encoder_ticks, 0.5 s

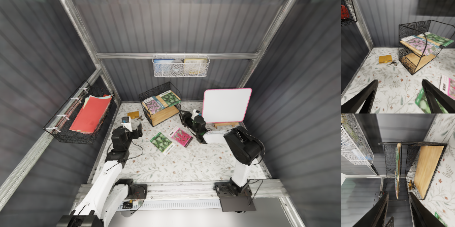R joints 30 111 53 55 -3 89, 454 -17 176, 82 57 -8, -5 -6 -100, 40. L joints -1 52 28 6 -1 -1, 338 299 203, 94 -1 -33, -1 -100 2, 87. Camera -50 62 797, 63 -1 -78, -2 -100 -1
2395,3312,2649,2677,2010,3056,40,2037,2643,2367,2112,2042,2040,87

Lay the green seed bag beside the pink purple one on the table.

2376,3403,2756,2681,2012,3062,40,2037,2643,2367,2112,2042,2040,87
